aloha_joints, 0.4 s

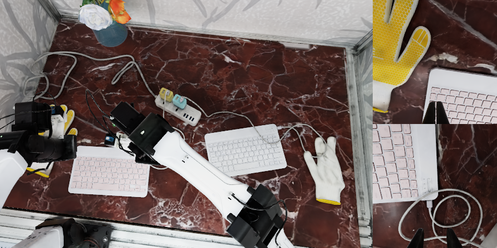R joints 57 137 127 -71 -2 -34, 267 121 87, 6 16 -99, 100 2 7, 26. L joints 13 77 47 -51 0 0, 236 361 73, 16 4 -99, 23 -97 -1, 0. Camera 141 2 777, 29 3 -96, 12 -99 0
[0.235, 1.342, 0.823, -0.887, -0.004, -0.005, 0.00, 0.989, 2.389, 2.220, -1.247, -0.032, -0.592, 0.28]

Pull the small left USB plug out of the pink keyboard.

[0.235, 1.343, 0.823, -0.887, -0.004, -0.005, 0.00, 1.001, 2.503, 2.385, -1.386, -0.062, -0.640, 0.28]
